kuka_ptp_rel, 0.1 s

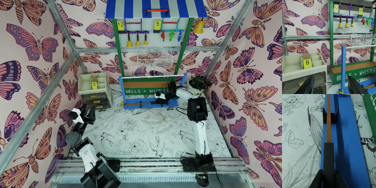R joints 12 140 113 -50 -48 -78, 472 -79 63, -1 77 -64, 100 7 6, 17. L joints 46 49 15 65 59 -26, 257 364 328, 92 -27 27, -28 -96 -1, 50. Camera -115 62 903, 63 0 -78, -1 -100 -1

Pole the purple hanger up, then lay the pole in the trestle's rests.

R: PTP_REL {A1 -0.03, A2 0.44, A3 0.52, A4 -0.27, A5 -0.05, A6 -0.03}
R: GRIP(32.0)
